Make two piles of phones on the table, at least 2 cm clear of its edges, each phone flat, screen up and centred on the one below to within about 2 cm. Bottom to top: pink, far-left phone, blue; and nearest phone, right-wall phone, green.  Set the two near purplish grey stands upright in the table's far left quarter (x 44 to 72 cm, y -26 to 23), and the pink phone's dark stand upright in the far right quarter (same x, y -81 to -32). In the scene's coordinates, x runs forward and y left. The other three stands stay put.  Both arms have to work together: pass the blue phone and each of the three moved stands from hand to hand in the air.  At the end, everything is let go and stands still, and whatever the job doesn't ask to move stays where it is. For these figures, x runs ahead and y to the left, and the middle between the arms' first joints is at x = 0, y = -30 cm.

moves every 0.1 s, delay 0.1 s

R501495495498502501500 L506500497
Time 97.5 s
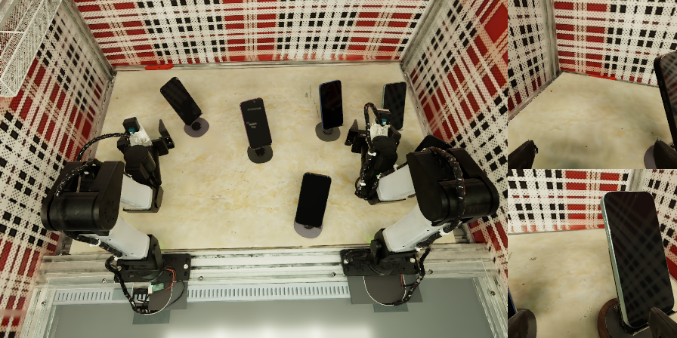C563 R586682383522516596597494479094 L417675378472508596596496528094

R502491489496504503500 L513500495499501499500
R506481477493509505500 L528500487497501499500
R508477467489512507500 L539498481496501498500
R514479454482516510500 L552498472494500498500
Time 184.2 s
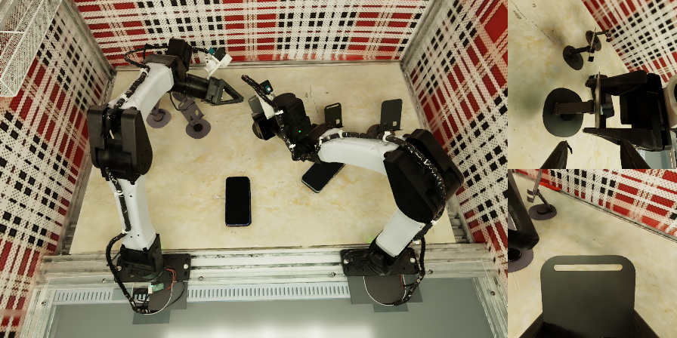C563 R503671387456544578584489553058 L487660389591541500532428439042

L500497500
L500497500
R500502500 L500497500
R500503500 L500497500
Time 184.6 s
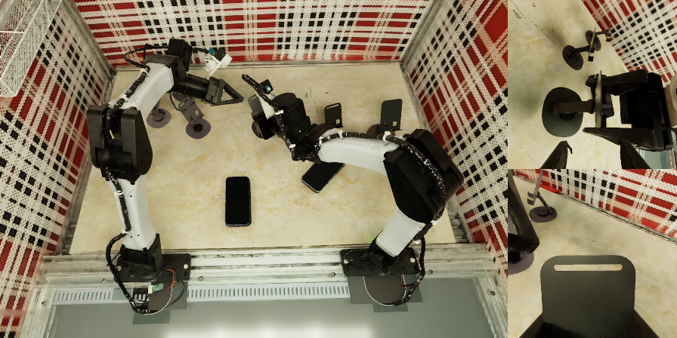C563 R502670388456543579584490553058 L487660389591541499532427439042

R501503500 L499497501
R501503500 L499497501
R501504500 L500498500
R500503500
R500503500
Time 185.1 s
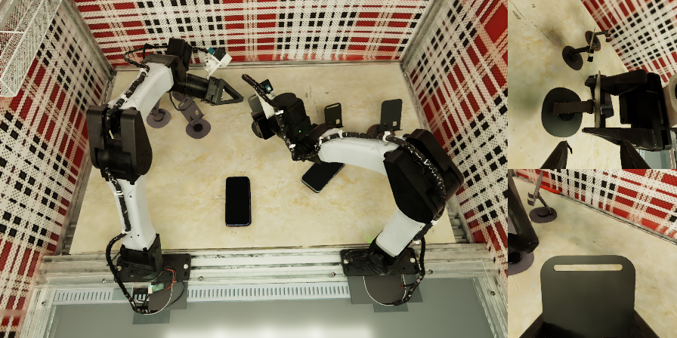C563 R502670388456543579584490553058 L487660388591541500532428439042

R500503500
R501503500 L500502501
R501503500 L500502501
R500503500 L509502501502500501500
R500503500 L518501500505500501500
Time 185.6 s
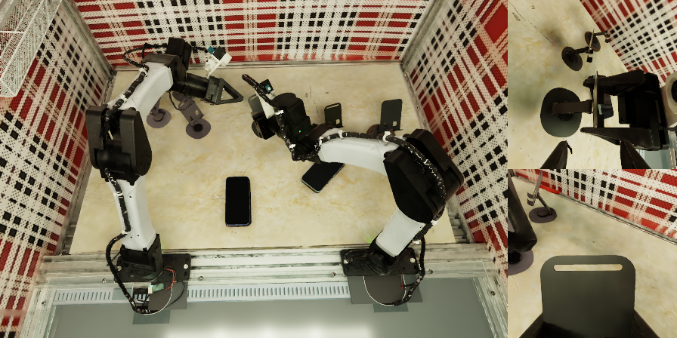C563 R502670388456543579584490552058 L487659388591541500532428438042

R500503500 L520503500504499501500
R500502500 L520504501503499502500
L514505506502498502500
L509507508502497503500
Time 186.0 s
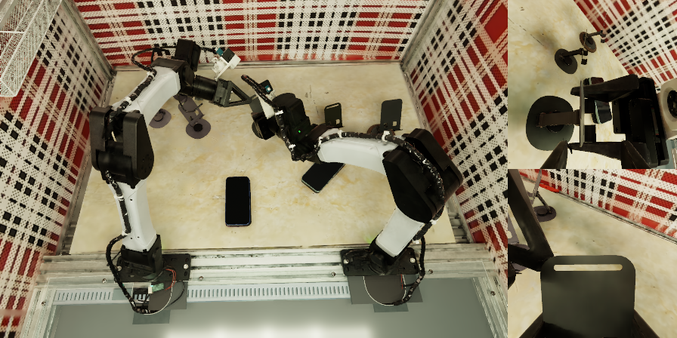C563 R502671388456543579584489552058 L494659387592540499530430435042

L506509507501497503500
L506510506500497503500
L507510505500497503500
L508510504500497503500
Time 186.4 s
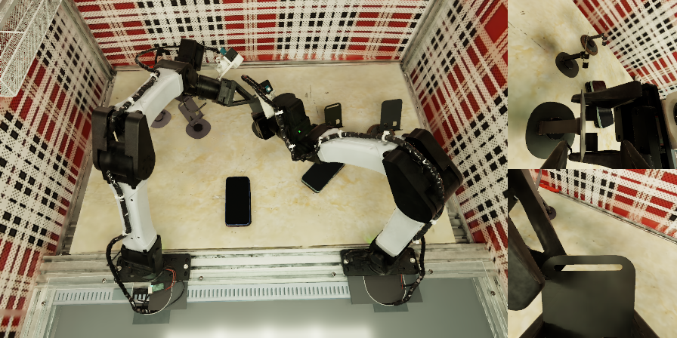C563 R502671388456543579584489552058 L496660388592540500530430435042

L508510504500497503500
L508509505501497503500
L505506506501498502500
L503505506501498502500
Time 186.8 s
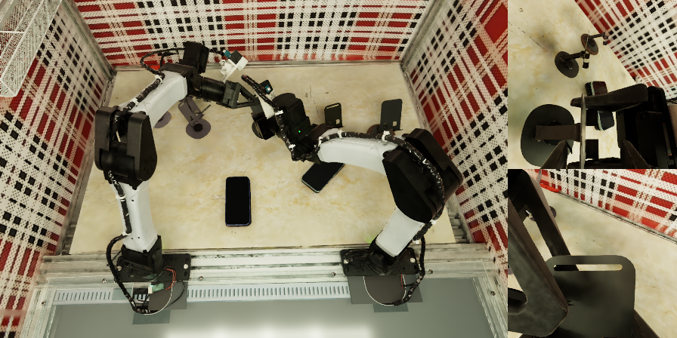C563 R502671388456543579584489552058 L498661387592540500531430436042

L501505506501498502500
L500505506501498502500
L500505506501498502500
L500505505500498502500
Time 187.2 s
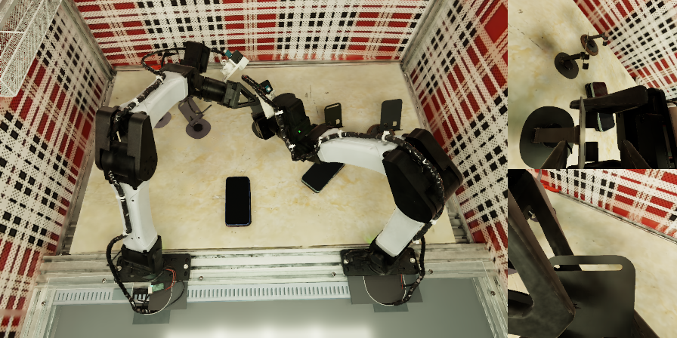C563 R502671388456543579584489552058 L499661388592540500531430435042

L500505505500498502460
L500505504500498502460
L500504503500499502481
R501503499 L504501497
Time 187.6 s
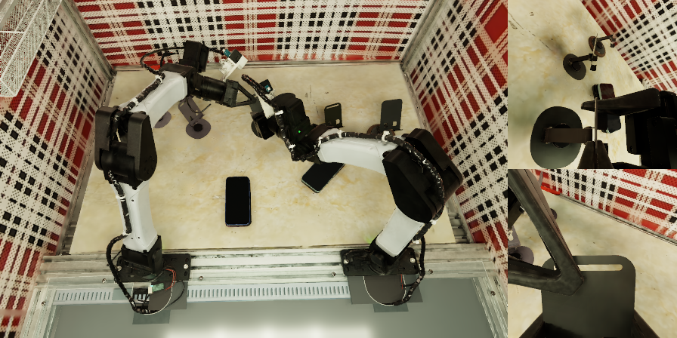C563 R502670388456542579584490553058 L498662389590542504535432435002

R501502499 L504501497
R501503499 L503501497
R501503499 L503501498
R501502499 L503501497
R501502499 L503501498
R501502499 L503501498
R501502499 L503501498
R501502499 L503500498
L502499498
L502499498
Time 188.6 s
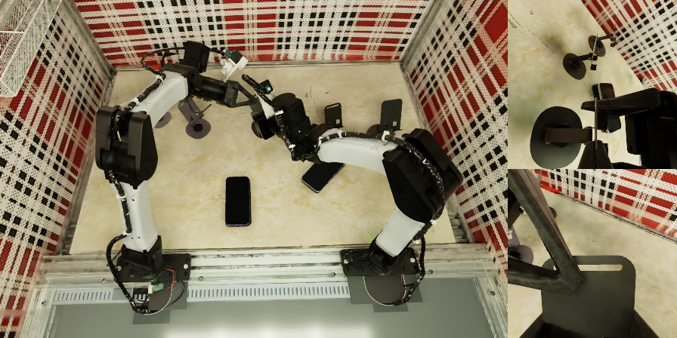C563 R502671388456543579585490552058 L498663389590543503535432436002

L501499498
L501499498
L501499498
L501499498
L501499498
L501499498
L501499498
L501499498
R500501500500500500533 L501499498
R500500500500500500533 L501499498
